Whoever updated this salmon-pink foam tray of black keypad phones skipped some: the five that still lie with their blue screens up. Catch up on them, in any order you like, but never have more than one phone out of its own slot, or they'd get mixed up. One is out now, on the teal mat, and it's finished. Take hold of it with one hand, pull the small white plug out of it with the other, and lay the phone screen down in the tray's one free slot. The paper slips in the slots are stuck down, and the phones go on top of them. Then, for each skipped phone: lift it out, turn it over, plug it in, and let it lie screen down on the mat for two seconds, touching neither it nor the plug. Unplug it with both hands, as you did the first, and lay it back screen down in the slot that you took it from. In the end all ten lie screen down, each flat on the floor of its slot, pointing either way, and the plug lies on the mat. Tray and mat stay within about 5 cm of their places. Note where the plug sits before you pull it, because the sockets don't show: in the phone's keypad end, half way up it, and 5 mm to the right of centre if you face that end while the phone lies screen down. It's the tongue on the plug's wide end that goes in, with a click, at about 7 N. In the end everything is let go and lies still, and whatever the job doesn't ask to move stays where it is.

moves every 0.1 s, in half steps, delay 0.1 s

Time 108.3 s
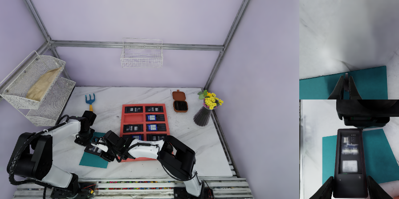C550 R440700324433572517525501597055 L408709341475597506527501596009

R550470575501488497490 L532512522
R547472574502486499490 L525512516
R547474568502482499490 L519514510
R549478563502480499490 L515516507
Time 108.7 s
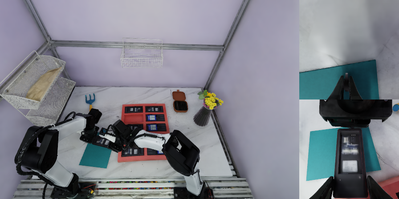C550 R449698336434574515523501597055 L413710346475597506527501596009

R552480564500480500490 L514516503
R535486542499484498490 L510512505
R536490540497482499490 L508512503
R542498544497482497490 L505512502
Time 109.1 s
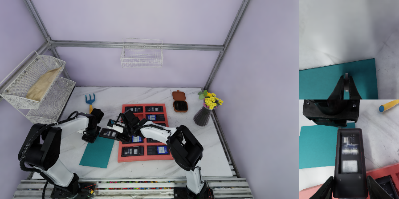C550 R457695347434574513518499598055 L415711347475597506526501596009

R550504554496480495490 L504516500
R543514546493486494490 L506514498
R544526543493486492490 L505514496
R546534538490484491490 L504512494
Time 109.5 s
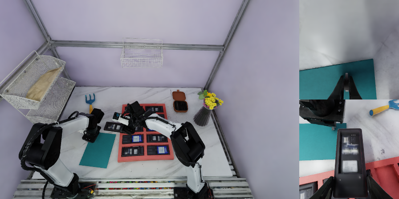C550 R463691357433573512514496599055 L415712347475597506526500597009

R553530549488482492490 L502512495
R545528539489486493490 L503512492
R549526539489486493490 L503512492498500501524
R549528535486482492490 L502510493498500501524
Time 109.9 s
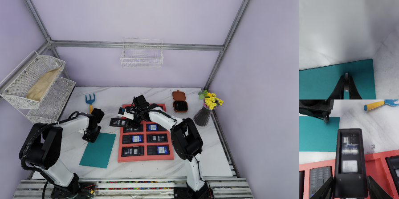C550 R470691366434575509509496599055 L415712348475597507526500597011

R554526546486480492490 L499508492498500501518
R546530532487484494490 L499508492
R554534529485486493490 L500504494
R553534527485484493490 L499502496
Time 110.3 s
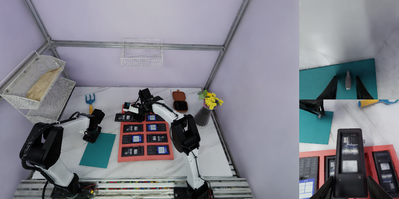C550 R477690376435576507504494600055 L415713347475597506526500597031

R549530535485484495490
R553538531483486494490 L499488498497500493500
R553544521481488494490 L500478500495500487500
R538544505481488494490 L502474499496502484500
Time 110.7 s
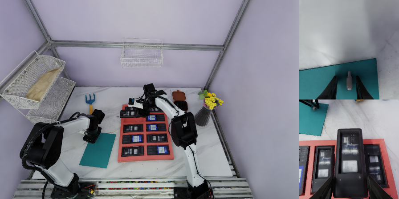C550 R483690385437577505499493600055 L416714346476597505526501597031

R524548489480490497490 L503462503496502478500
R513546482482492498490 L505456507497504475500
R509544484483494500490 L507450508499504475500
R508542488485496501490 L507454506500504478500
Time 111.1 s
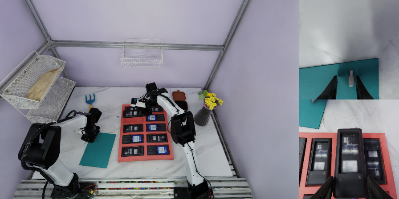C550 R486693386438579501495495600055 L415712346484599501525503597031

R508546488483498500490 L509460501499504479500
R508548488483498500490 L507460502497504480500
R510550488483498500490 L506460504499504481500
R508552488483498500490 L506458504499504481500
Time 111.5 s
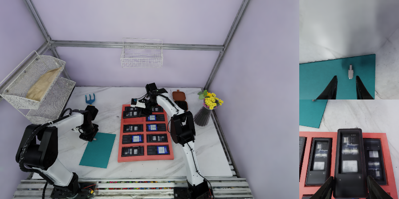C550 R486694386438579500494495600055 L416708346492600499525503597031

R508548488485500501490 L505464502501504485500
R508546488485500501490 L505468502502504489500
R510544486483500500490 L504472505503502492500
R509532490485500501490 L503474507506502493500
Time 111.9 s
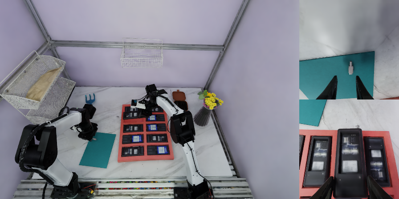C550 R486696386438579500494495600055 L416707346497600497526504597031

R509530490485500501490 L501472508506502493500
R509530490485500501490 L502474510507502495500
R507530491487500500490 L501476508507502495500
R505522492489500500490 L501486504
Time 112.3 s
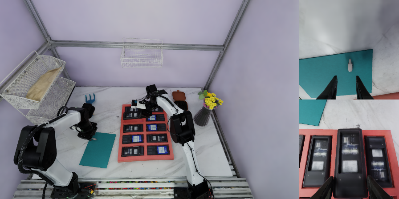C550 R487698386438578498494498600055 L416705346499600498526502596031

R502510493494498500490
R500500494
R500494500
R499492503
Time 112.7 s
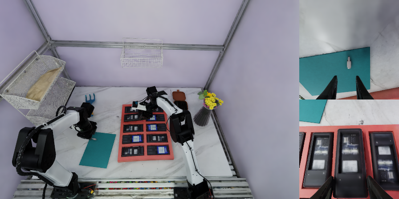C550 R487701384438578494494502600055 L416703346500600499527501596031

R500494504
R499498503
R501500502
hold
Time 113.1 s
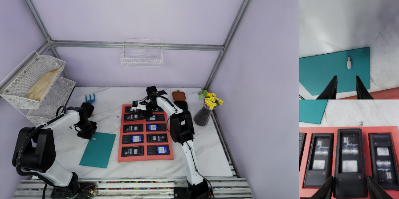C550 R487700385438578495493501600055 L416703346500600499527501596031

hold
R501506502
R501512502501502497490
R501512502
R501518504
R501524502500502494490
R503524501498502494490
R502524499498502494490
R503518501
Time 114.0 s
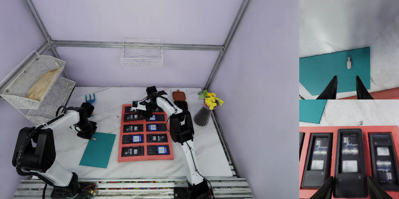C550 R487701385438578495493502600055 L416703346500600499527501596031

R501512502
R503510501
R503510501
R503510501
R502510499
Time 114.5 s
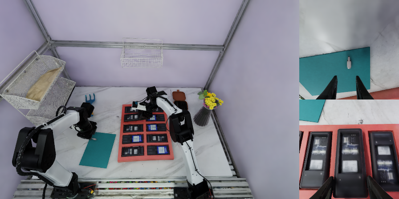C550 R487702385438579495493501600055 L416703346500600499527501596031

R499508498
R500508496
R500506496
R501504497
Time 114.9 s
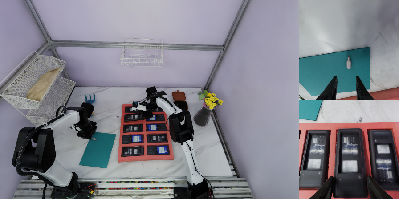C550 R488703386439579496494501600055 L416703347500600500527500596031

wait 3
R496502500
R494508500
R487508500
R480508499
R482508498501500504490
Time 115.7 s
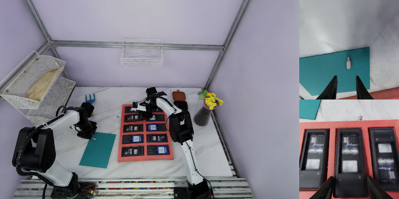C550 R487704386440580495495502600055 L416703347500600500527500596031

R484506497501500508490
R491506499502500510490
R495508498500500513490
R499506498502498510490
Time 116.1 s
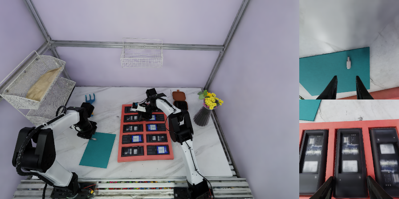C550 R486706386436577495495503600055 L416703347500600500527500596031

R501504497503498507490
R504500499
R507500497
R507500497
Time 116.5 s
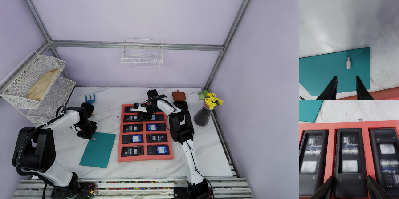C550 R486707386433574495495502600055 L416703347500600500527500596031

R505500496
R503500492
R503500492
R504500494
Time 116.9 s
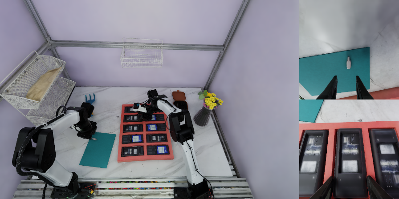C550 R486707386432573495494501600055 L416703347500600500527500596031

R505498496
R505498496
R505498496
R503498497
R503498497
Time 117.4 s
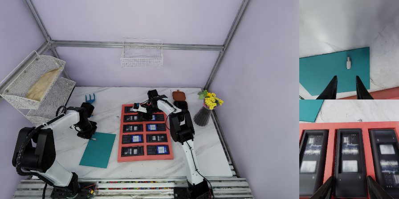C550 R486707386432573495494501600055 L416703347500600500527500596031

R503498497
R503498497
R503498497
R503498497
R503498497
R503498497
R503498497
R503498497
hold
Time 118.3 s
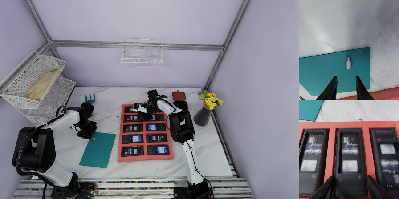C550 R486707386433574495494500600055 L416703347500600500527500596031

hold
hold
hold
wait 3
R498498501501500502514 L500500500498520501500
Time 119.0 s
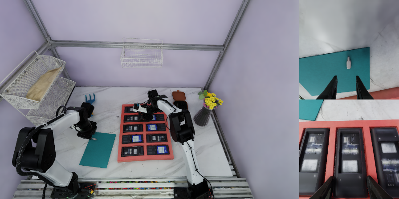C550 R487707385433574495494501600055 L416703347500600500527500596031

R498498501501500502514 L500500500500542500500
R498498501501500502511 L500500500500580500500
R495496510 L500500500500612500500
R494484513 L500500500500634500500
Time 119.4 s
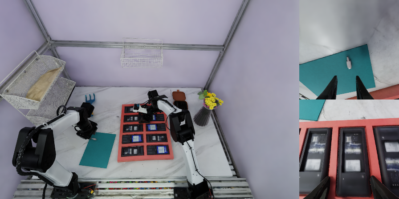C550 R487707384433574493494503600066 L416703347500600500547500588031

R493470515 L500500500500644500500
R489454517 L500500500500650500500
R486440520505500502500 L500500500500652500500
R496442519 L500500500500654500500
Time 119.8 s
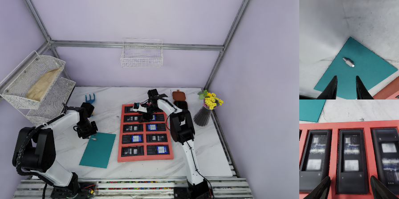C550 R487704385434575494494502600066 L416703347500600500592500540031

R509452514502500499500 L500500500500654500500
R536472506500500494500 L500500500500654500500
R556482502499500492500 L502500499500656500500
R577492505502500489500 L503500501500644500500
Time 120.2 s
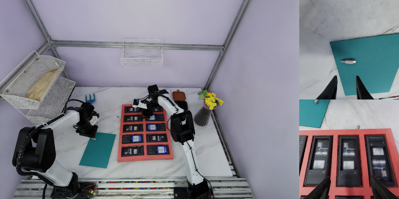C550 R488698386435576495494502600066 L416703347500600500595500469031

R579490506505500490500 L504500500499626498500
R570486504505498492500 L504500500499606498500
R549482499507496495500 L504500500499582498500
R536482499507496497500 L504500500499570498500
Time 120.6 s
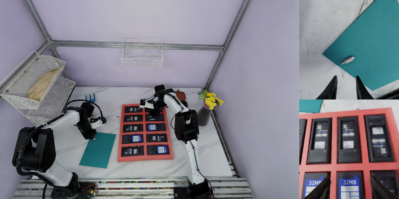C550 R500699387440580495497504600066 L416703347499600500562501422031

R530486499507496497500 L506500500499562496500
R527484503507496497500 L506500500499556496500
R526484505506496498500 L506500500499548496500
R523484504506498500500 L506500500499542496500
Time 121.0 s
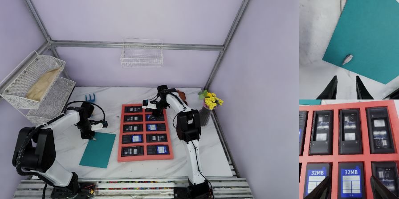C550 R505700386442581495496504600066 L416703347498600500538501407031

R521482505506498500500 L508500499499538496500
R522482507506498500500 L508500499499536496500
R520482507506498500500 L508500499499534496500
R513482506507498502500 L508500499499566496500
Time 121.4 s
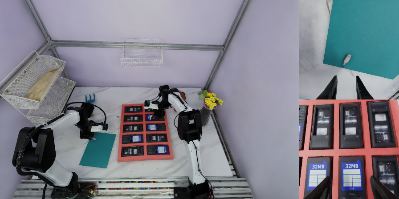C550 R508700386444582494495504600066 L416703347498600500521500402031

R507480508507498502500 L508500499499600496500
R502480506507498502500 L508500499499606496500
R502480506508498503500 L508500499499600496500
R500480506506498504500 L509500501498570494500
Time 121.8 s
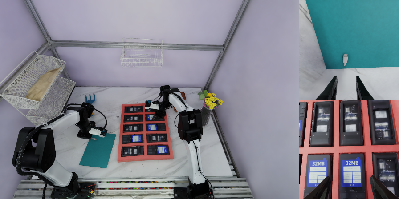C550 R509700386444583494495504600066 L415703347498600500482499402031

R500480506506498504500 L509500501498544494500
R499482509506500504500 L509500501498524494500
R498484507 L509500501500512494500
R498486507 L509498501500506496500
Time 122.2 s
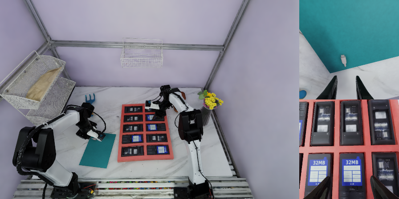C550 R510699386444583495495503600066 L415704347497600499460498408031

R496490506 L509498501
R495496504 L509498501
R495498504 L509498501
R497498503 L506498500
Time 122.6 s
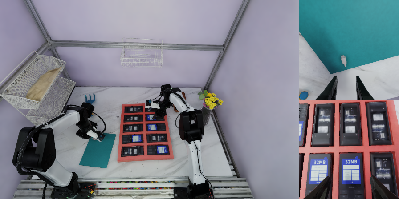C550 R510698386444583496495502600066 L416704347498600499458498409031

R497500503 L504498500
hold
hold
hold
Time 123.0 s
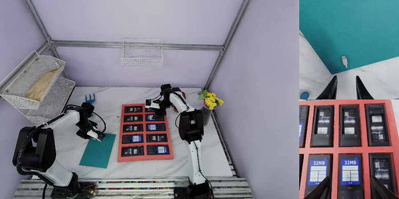C550 R509697386443582496495501600066 L416704347499600499458499409031

hold
R502516499
R503528501
R502532499
R504540494
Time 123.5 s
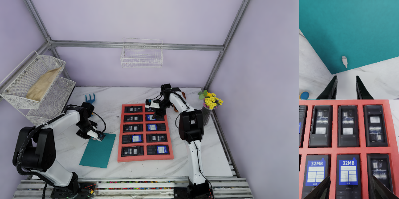C550 R509698388443582498495499600066 L416704347500600499459499409031

R505544492
R505544492495500498500
R505542492
R504536494
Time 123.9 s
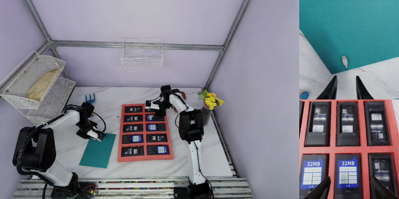C550 R509701388442582498495498600066 L416704347500600499459499409031

R505538492493500498500
R505542492493500498500
R507546489493500498500
R506546487490500497500
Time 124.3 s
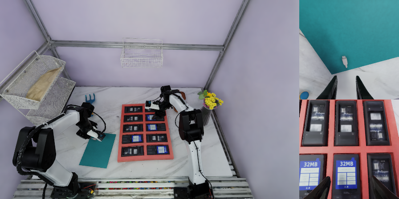C550 R509702388442582500495497600066 L416704347500600499459499409031

R506540487490500497500
R505534490493500498500
R505534490492500497500
R504536488490500497500
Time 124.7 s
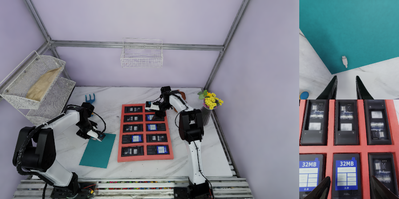C550 R509703388442582500495497600066 L416704347500600499459499409031

R506534487490500497500
R506534487490500497500
R505532490492500497500
R503524492495500498500
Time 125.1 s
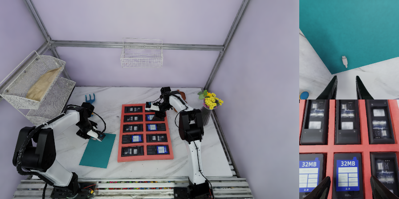C550 R510704387442582498495499600066 L416704347500600499459499409031

R503512497
hold
R501498504
hold
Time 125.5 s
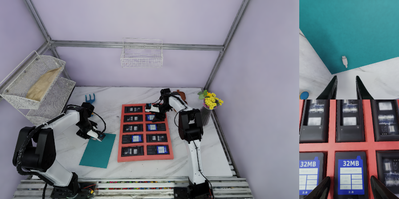C550 R510707386443582496495501600066 L416704347500600499459499409031

hold
R504508500499500496500
R507518497496500495500
R508518499496500495474
R508514499496500495474
R506512498496502495485
R506512498496502495487
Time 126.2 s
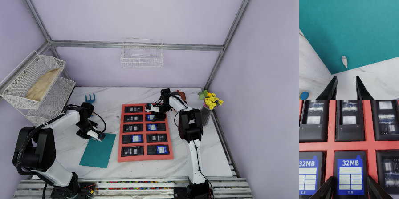C550 R510707387443582496495501600055 L416704347500600499459499409031

R507512497498502494487
R507512497498502494487
R506512498498502494490
R506512498498502494490
R503502501499500498490
R497492503503500501490
R497484503
R499476503
R499466503
R499458503
R499456503
R495452504
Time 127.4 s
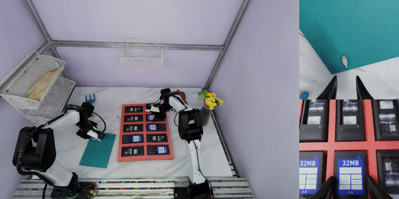C550 R511707386444583495495502600055 L416704347500600499459499409031

R493450505504500505490
R491446504502502506490
R491446504504502505490
R491448504505500507490
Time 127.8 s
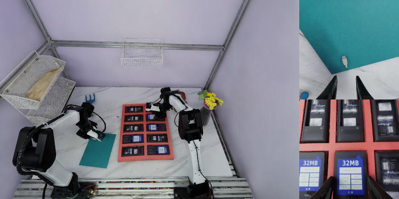C550 R511705386445583495495503600054 L416704347499600499459499409031

R491446504505498507490
R489446504505498509490
R489452506505498509490
R490462502503498507490
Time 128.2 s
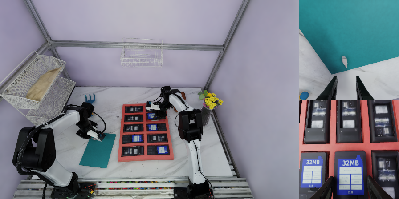C550 R511703387446584495496503600054 L416704347499600499459499409031

R490464502505498507490
R488466502505498509490
R490470502505498509490
R490470502505498509490
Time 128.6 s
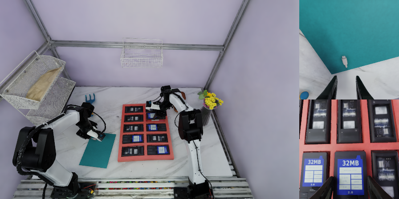C550 R511702387446584495496503600054 L416704347499600499459499409031

R490470502505498507490
R490472502505498507490
R493474503504500505490
R494480502
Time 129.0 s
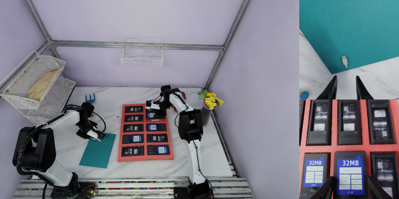C550 R511701387444583495495503600054 L416704347499600499459499409031

R496482501
R498484501
R498486501
R498492501
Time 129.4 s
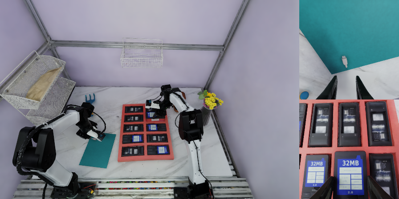C550 R510699387443582496495502600054 L416704347499600499459499409031

hold
R500506500
R499506498
R500506500
R500506500
R500506500
R500506500
R500506500
R502506499
R502506499
R492498490496510506490
R480488482491520510490
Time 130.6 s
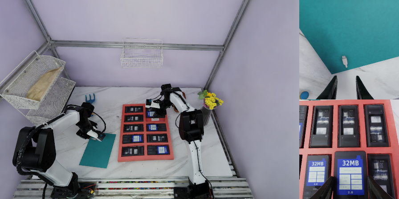C550 R510698387443582497496501600054 L416704347499600499459499409031

R472480472487528516490
R464462477490532519490
R452448475490536525490
R446446476487540528490
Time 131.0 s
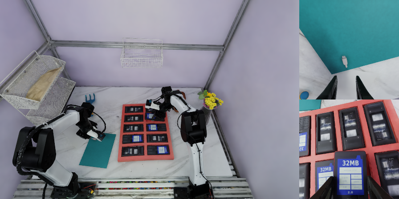C550 R508697382439579498509510599054 L416704347499600499459499409031

R444448472480542533490
R443450474479542536490
R446450476476540539490 L514486492510504492540
R444448476474538540490 L527472488520506484540
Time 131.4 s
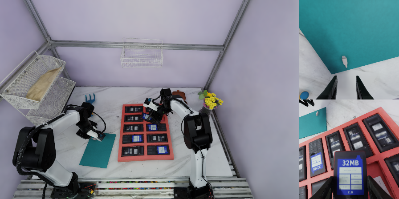C550 R502691375430571502527524593054 L416703347499600500459499409041

R444444476472534540490 L543458479529506476540
R443442474472532540490 L559454476534510470521
R444442472471528541490 L568456476536512465512
R444440472469526542490 L571456479537512462500
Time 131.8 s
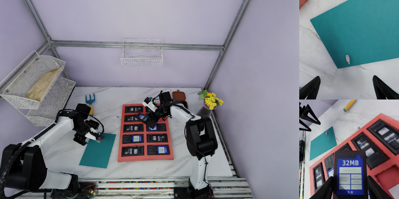C550 R495686370420560505538544581054 L421695344508598516457518412091

R444440472468522544490 L570456482539510462500
R446440471467518542490 L573452485538510460500
R448438470465514543490 L574450487538510460500
R448436470465512543490 L575448489538510460500
